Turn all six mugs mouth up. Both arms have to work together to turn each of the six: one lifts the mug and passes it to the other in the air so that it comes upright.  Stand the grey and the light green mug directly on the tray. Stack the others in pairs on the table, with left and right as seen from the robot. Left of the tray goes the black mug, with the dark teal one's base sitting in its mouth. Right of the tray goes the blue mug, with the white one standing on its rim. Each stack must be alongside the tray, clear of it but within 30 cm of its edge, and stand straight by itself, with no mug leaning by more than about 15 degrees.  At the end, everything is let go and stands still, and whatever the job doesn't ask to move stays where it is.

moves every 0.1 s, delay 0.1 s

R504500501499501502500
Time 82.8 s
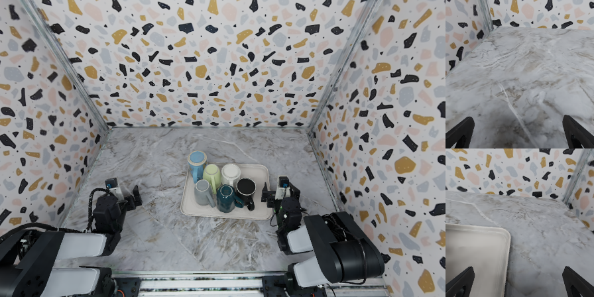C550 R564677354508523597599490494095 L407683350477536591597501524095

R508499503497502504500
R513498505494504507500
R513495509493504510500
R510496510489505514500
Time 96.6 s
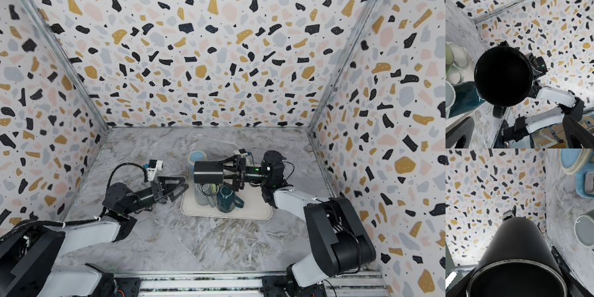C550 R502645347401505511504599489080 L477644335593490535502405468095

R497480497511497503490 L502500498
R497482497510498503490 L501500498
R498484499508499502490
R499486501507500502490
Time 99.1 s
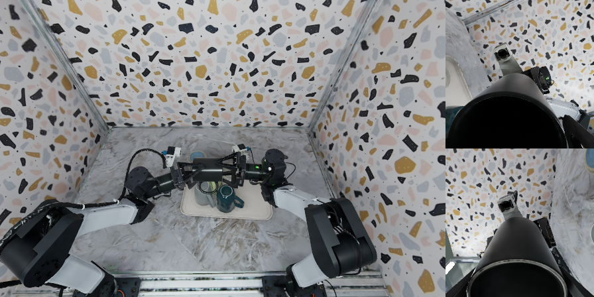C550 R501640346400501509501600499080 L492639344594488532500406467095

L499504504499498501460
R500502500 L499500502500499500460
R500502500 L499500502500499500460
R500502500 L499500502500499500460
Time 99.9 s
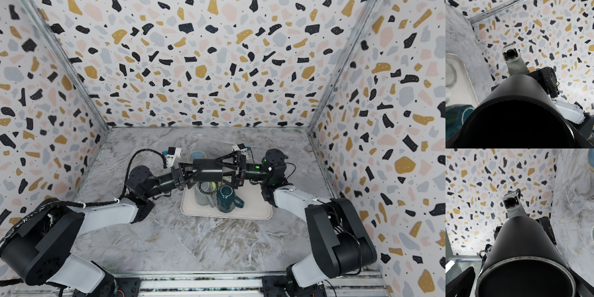C550 R501639346400501508501600500093 L492641345594491533502405469080

R499503500 L499495500
R499503500 L499495500
R513503500 L489495500
R526503500 L479495499
R524508498504503496500 L474501499501497505490
R515512496509505492500 L476505494499495510490
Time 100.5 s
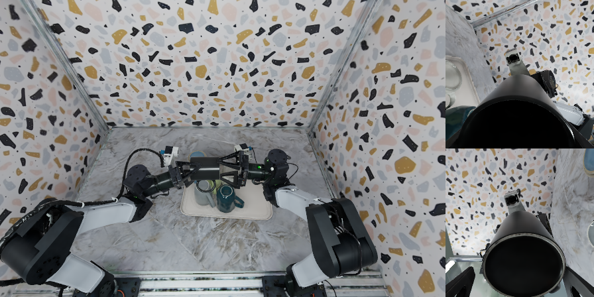C550 R505640347401501510501600501094 L488642348593492537504405470080

R501517491512505487500 L481505489500496516490
R496525492512505483500 L481507489500495519490
R496532496510506479500 L477515492498494522490
R498534499509505476500 L475521496495493524490
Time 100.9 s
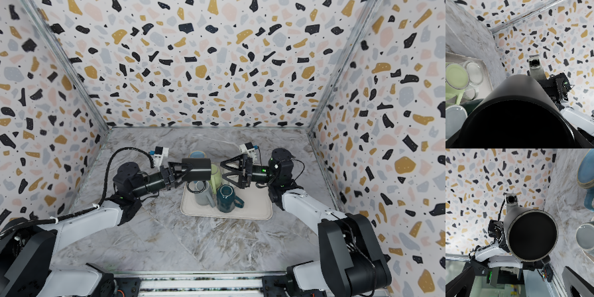C550 R507640344401508515510598516094 L480644347590506544520406472080

R500530500510504474500 L474521497495494526490
R503528499509502473500 L473517496495496526490
R505528496508500472500 L470515495496497525490
R506528495506499472500 L468515493495498525490
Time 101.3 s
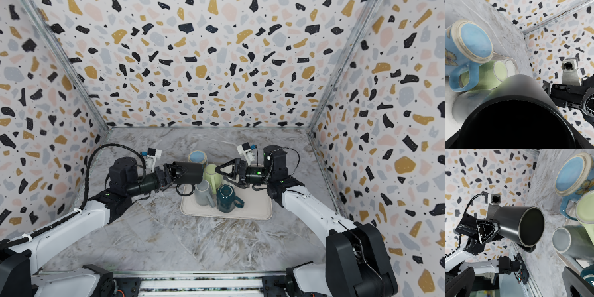C550 R505645345406527521532591527094 L470651349580532551546413482080

R507527494505498471500 L467515492495499525490
R508526493505496471500 L466514491495499525490
R510525493504495471500 L464513491495500525490
R511527493503495471500 L462513491494500525490
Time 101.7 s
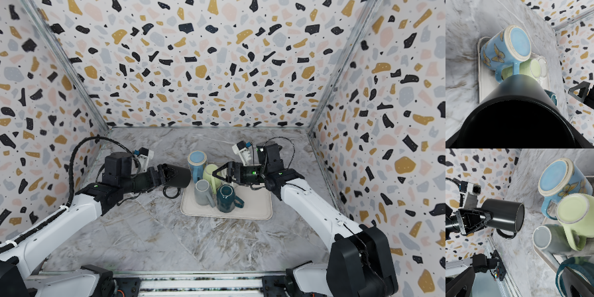C550 R505648345414546523552577537094 L459658349565555552569428491080

R512529493501494471500 L461513492494501524490
R512529492500494470500 L460514493493501524490
R511524493499495477500 L474513492493502517490
R511522492499495478500 L474515492492502516490
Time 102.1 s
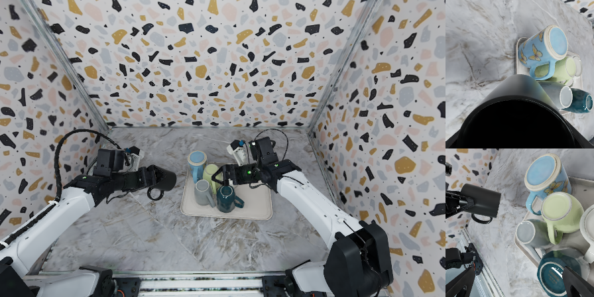C550 R506651345427564524566559546094 L445662349547572551585447498080

R512522493499495477500 L471515493492502517490
R510519494499495481500 L476510495494502513490
R510518494499494480500 L472510497494501515490
R511518493500494478500 L470512496493502516490
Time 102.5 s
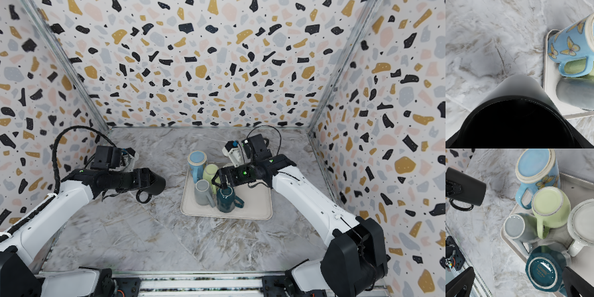C550 R508654344438575524573545551094 L435667349532583546593463502080

R509516494499494481500 L475510497494501513490
R510516493499494481500 L473511497493501514490
R512516494499494481500 L474511496493502514490
R511516494499494481500 L475510497493502514490
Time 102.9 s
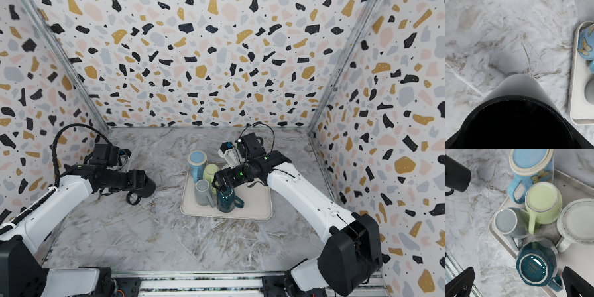C550 R508655344447581524576533556094 L426670349520589542597476504080

R509514494498496485500 L483507497495502509490
R510513494497496487500 L487506496494502508490
R509512494497496487500 L489504496494503506490
R508511494497496488500 L489504497494502506490
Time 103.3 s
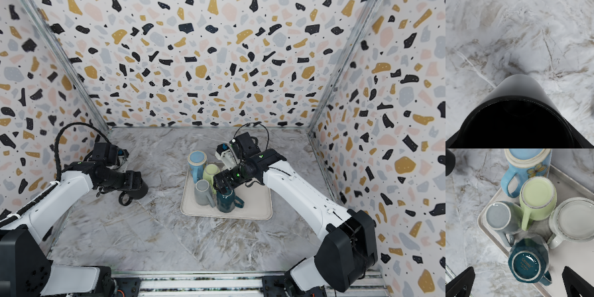C550 R509657344456587525576521561094 L419674349509592537599489504080

R507511493497496489500 L490504496494502505490
R507512493496497490500 L492504495494502504490
R507511494496497490500 L494504495495502504490
R506511494496497491500 L494504495495502503490
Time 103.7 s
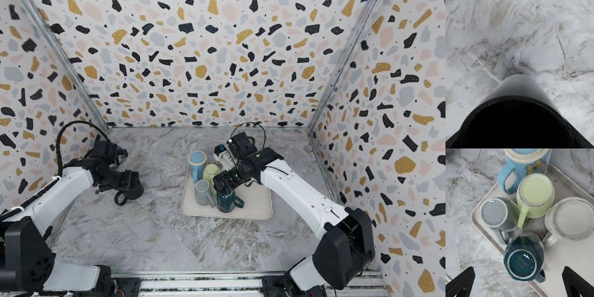C550 R510658344463589525576513564094 L414675350503594533600496503080

R506510494496498492500 L497502495495501502490
R507511493497494487500 L499501495496501501490
R507512493498491482500 L502500495497501500490
R507512493497492484500 L503500494
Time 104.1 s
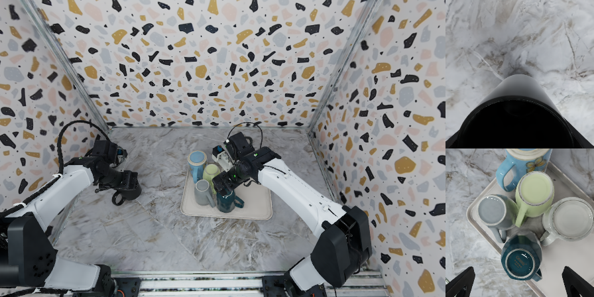C550 R510658344467591526574508567094 L412676350499595531600500502080

R509512492496495487500 L504500494497501499490
R511511493495498491500 L504500494497500498490
R509509493495499493500 L504499495
R507508493495499495500 L504499497
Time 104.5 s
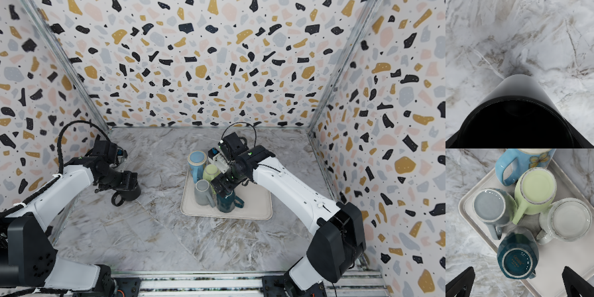C550 R510659344473593526570501571094 L412676349499595530600500502080

R506508494495499495500 L503499498
R505507494495499496500 L502500499
R504505496497500497500
R503503497
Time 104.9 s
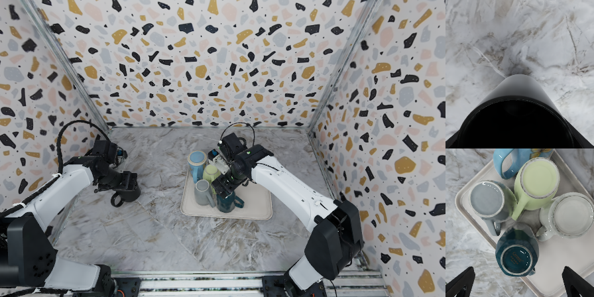C550 R511661343476595522570501572094 L412676349499596528600500502080

R501501498
hold
hold
hold
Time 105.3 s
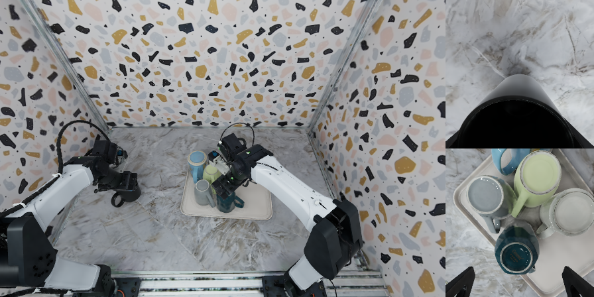C550 R512661343478595521570500572094 L412676348500596528600499502080

hold
R499506499 L500505501
R499512499 L500510501
R499519499 L500516501502500501490
R498521500 L500521500
R497520502 L500524498502500501490
